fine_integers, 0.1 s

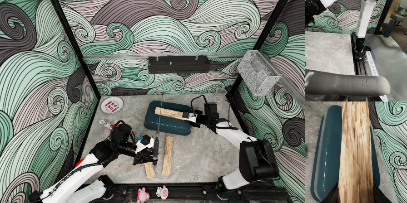R 390 -157 152, 56 61 -56, 80 -23 55, 45. L 96 45 264, -16 -93 -32, -98 12 16, 27. Camera -141 35 897, 67 3 -74, 1 -100 -3
39020,-15697,15227,-19479,-19290,-14476,4504,9634,4485,26358,14011,-14104,8198,2722

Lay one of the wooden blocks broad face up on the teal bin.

40867,-17857,18329,-19189,-20513,-17962,0,9640,4480,26351,14013,-14103,8196,0
